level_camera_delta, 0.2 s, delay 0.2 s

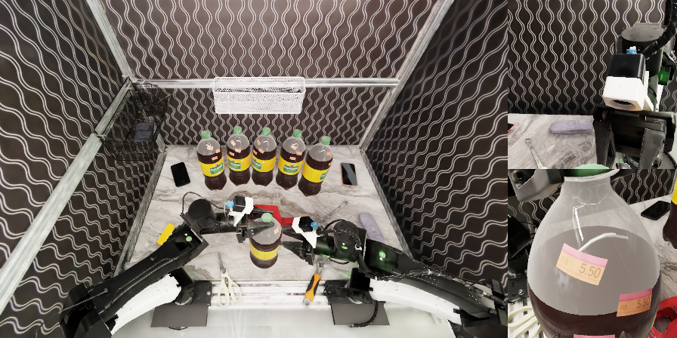R 97 633 234, -90 32 30, 34 8 94, 35. L 42 552 259, 100 -6 5, 5 -2 -100, 31. Camera 884, 0 78 62, 100 0 0

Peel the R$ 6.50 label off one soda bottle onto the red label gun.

R498499501499501501499 L500500500500500500495
